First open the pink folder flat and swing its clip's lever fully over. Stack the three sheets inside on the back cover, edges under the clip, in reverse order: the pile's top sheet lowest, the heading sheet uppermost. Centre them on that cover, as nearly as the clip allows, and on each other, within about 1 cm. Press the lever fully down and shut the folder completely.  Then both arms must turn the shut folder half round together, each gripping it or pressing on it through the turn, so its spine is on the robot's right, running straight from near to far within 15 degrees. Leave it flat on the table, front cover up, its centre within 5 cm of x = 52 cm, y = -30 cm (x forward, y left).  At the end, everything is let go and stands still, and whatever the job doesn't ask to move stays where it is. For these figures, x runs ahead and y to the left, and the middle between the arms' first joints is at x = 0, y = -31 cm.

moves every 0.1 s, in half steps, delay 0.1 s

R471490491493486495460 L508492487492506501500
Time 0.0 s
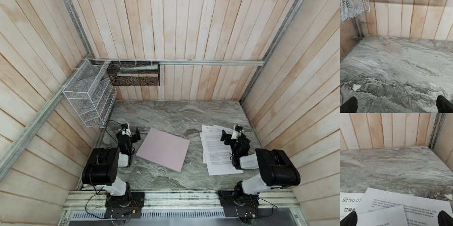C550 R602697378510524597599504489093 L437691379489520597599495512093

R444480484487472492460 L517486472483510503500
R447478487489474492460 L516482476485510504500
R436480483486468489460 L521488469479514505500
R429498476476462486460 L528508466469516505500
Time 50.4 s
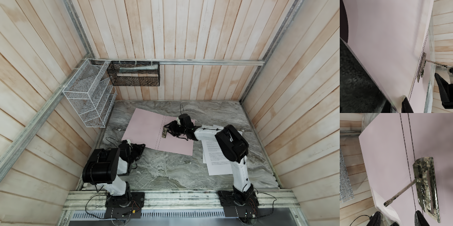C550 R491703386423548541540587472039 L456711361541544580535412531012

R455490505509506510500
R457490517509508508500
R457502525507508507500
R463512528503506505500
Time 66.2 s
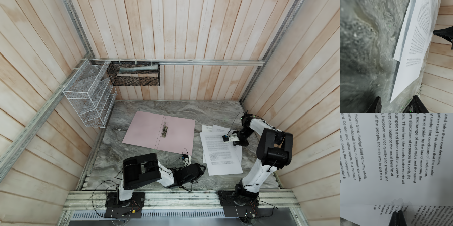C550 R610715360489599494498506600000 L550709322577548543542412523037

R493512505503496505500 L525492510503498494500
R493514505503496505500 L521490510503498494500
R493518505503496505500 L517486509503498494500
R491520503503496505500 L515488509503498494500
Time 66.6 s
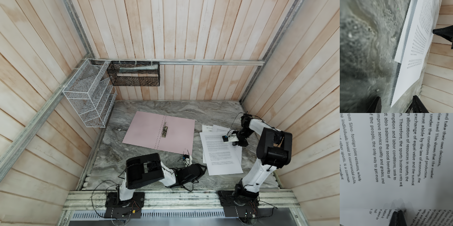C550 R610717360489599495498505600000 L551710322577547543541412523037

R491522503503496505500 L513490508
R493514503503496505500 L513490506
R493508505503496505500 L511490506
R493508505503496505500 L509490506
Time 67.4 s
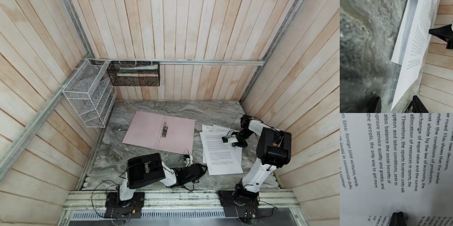C550 R610719360489599495498505600000 L553710323578546544540411523037

R493506505 L501498504
R493506503
R493506503
R493506503
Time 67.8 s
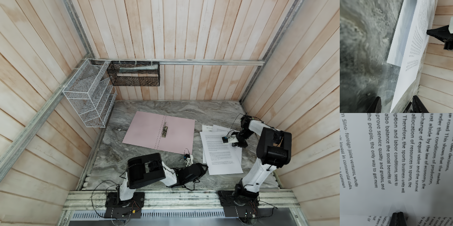C550 R610719360488599495497505600000 L553709323578545544539411523037

R494506501
R494506501
R494506501
R494506501
R494506501
R494506501
R496506501
R496506501
R495506503 L510500504
R493506503 L519500509
R493506503 L526500513
R494506501 L524502512
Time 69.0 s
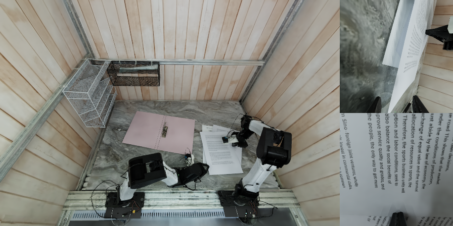C550 R610719360488599495497504600000 L555708324578544545538410522037

R496506501 L520504512
R496506501 L514508513
R496506501 L512508510
R494506501 L511506510
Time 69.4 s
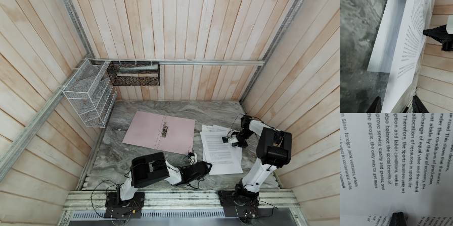C550 R610719360488599495497504600000 L559708325578544545538410522037

R493506503 L511506508
R493506503 L513504508
R496506501 L509504506
R496506501 L506504503
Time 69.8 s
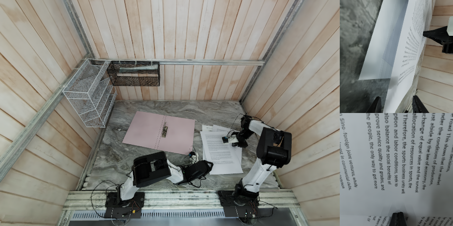C550 R610719360488599495497504600000 L562708327577544545538410522037

R496506501 L500504500
R494506501 L500504500
R494506501 L500504500
R494506501 L500504500
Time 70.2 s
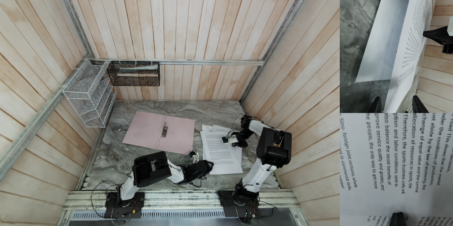C550 R610719360488599495497504600000 L562708327577544545539410522037

R496506501
R496506501
R496506501
R494506501
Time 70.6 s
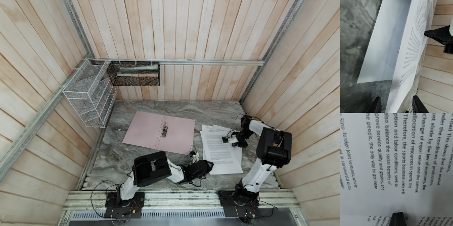C550 R610719360488599495497504600000 L562709327578545544539411522037

R494506501
R494506501
R496506501
R496506501
R494506501 L494492497510500491500
R494506501 L491484494521502483500
R494506501 L491482494529502474486
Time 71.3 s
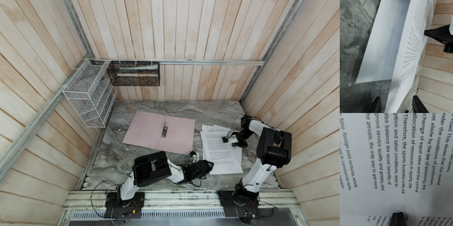C550 R610719360488599495497504600000 L562709327578544544538410521037

R496506501 L490480496533502471486
R496506501 L498470500530500465482
R496506501 L503458496527500462490
R494506501 L501464496519500471488
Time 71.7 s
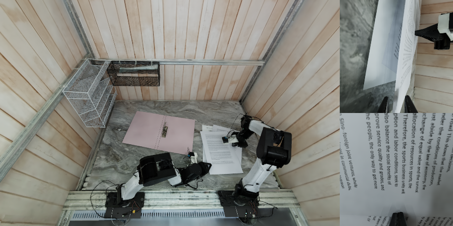C550 R610719360488599495496504600000 L561709327583529548529405509017

R494506501 L497474493511500482493
R494506501 L493482493506500489500
R496506501 L493484493504498490500
R496506501 L493488493503498492500
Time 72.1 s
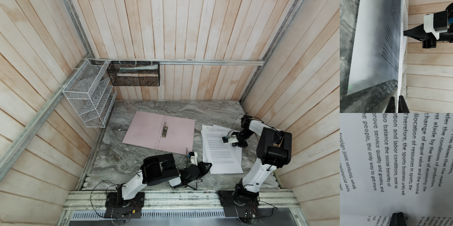C550 R610719360487599495497504600000 L561707327585520549521402504005

R496506501 L493490493503498494500
R496506501 L495492493503500496494
R496506501 L499492496503500496494
R496506501 L498494498
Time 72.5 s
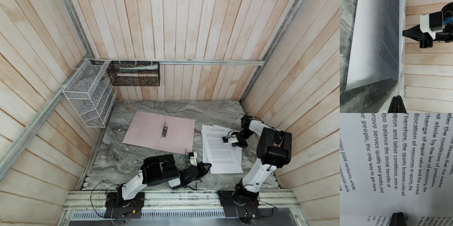C550 R610719360487599495497504600000 L560706327585517549518402502001

R496506501 L498502498
R496506501 L498504498
R496502501 L498504498
R496496501 L498506498
R498484502 L498504498
R498472502 L498504498
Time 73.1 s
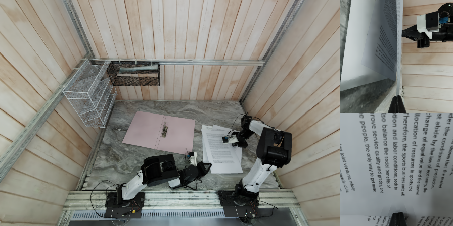C550 R610719360487599495497504600000 L560705327585516550517402502000

R499428504 L498480498499500494500
R499382504501500496500 L500452500498500486500
R500342502 L502420500499500482500
R497320491 L506386503499500480500
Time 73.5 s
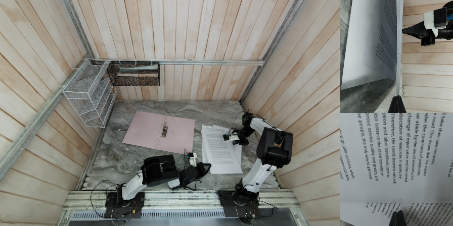C550 R611712363486599497497503600000 L559705326585515550517401502000

R492336476 L492378513501502480500
R490360466490500498500 L476396522500504486500
R487380457488500500500 L459430530497508495500
R487408457488500500500 L467462529496506501500
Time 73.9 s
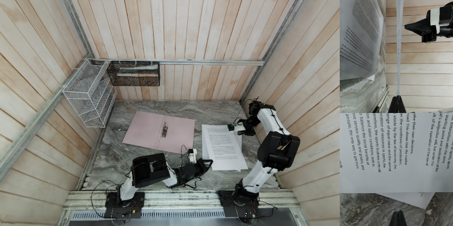C550 R611690366487599501497499600000 L557689327587507550508400500000

R486432463488506498500 L458470532498508502500
R485450467490510498500 L448474530498512500500
R486456475492514497500 L442476533498514500500
R485464483495516495500 L436470540501512496500
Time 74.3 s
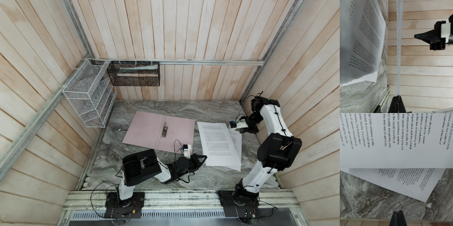C550 R610682363487599498498502600000 L548688333587510548510401503000

R482472489497518495500 L439468536503516494500
R481478493497518495500 L442472529503518494500
R483484495497518495500 L442472531505518493500
R485488495497520493500 L442468529505518493500
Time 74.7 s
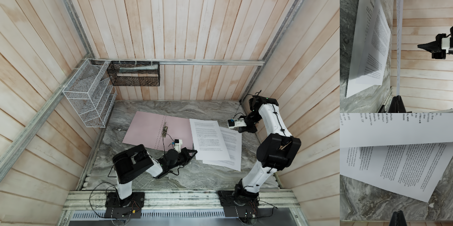C550 R608681364486599497504504600000 L536689341587513547512401505000

R486490498499520494500 L445466525508518491500
R486496498499520494500 L443466527508520491500
R488500498499520494500 L440470529510520491500
R488500498499520492500 L445474525510520491500
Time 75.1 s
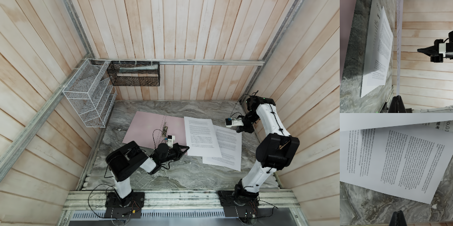C550 R605682364486599497512505599000 L525690348589514544512401507000

R490498500501520492500 L443474525510520491500
R489498502501520492500 L443478523510522491500
R492496501501520492500 L443482523509520493500
R492496501501520492500 L441492523509522495500
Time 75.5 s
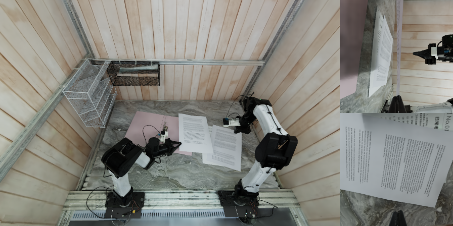C550 R603685365486599497520506598000 L514689355590512541510401506000

R492498501501520492500 L444502521507522497500
R494498501502518490500 L448504522507522497500
R496492499504514490500 L469494513507520495500
R498490500503512492500 L478488512509518495500
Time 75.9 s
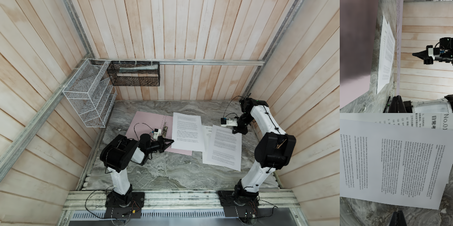C550 R601687366487599497527506596000 L504692360592512537510401506000

R498488500503512492500 L480486513509516495500
R498486498503512492500 L475490518509514497500
R498488498501510492500 L475492518509512497500
R499486496501508492500 L480494513507512497500
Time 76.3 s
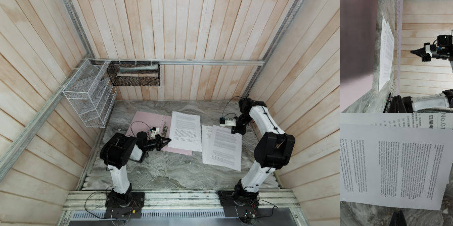C550 R600689366487599498531506595000 L500692362594510534509400504000

R501486496501508492500 L484498510502510498500
R501486496501508492500 L484496511502510498500
R501488496501506492500 L486494514504508499500
R501488496501506492500 L484496513502508498500
